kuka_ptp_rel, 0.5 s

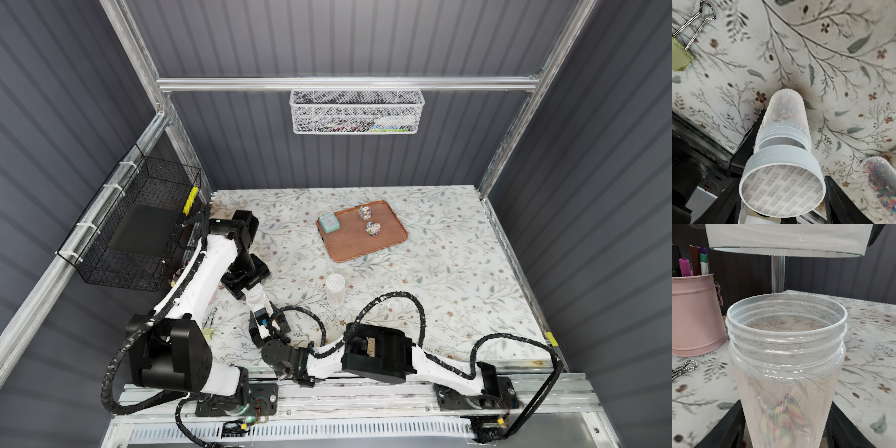R joints 81 151 91 54 53 3, 224 268 50, 88 46 -6, 47 -88 2, 54. L joints -7 84 73 -81 2 -53, 236 276 157, -3 0 -100, 73 -68 -3, 55. Camera -123 55 876, 63 -1 -78, -2 -100 0

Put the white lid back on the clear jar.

R: PTP_REL {A1 0.00, A2 0.00, A3 0.00, A4 0.00, A5 -0.05, A6 0.00}
R: GRIP(39.9)
L: PTP_REL {A1 0.00, A2 0.11, A3 0.17, A4 -0.09, A5 -0.05, A6 0.11}
L: GRIP(43.6)
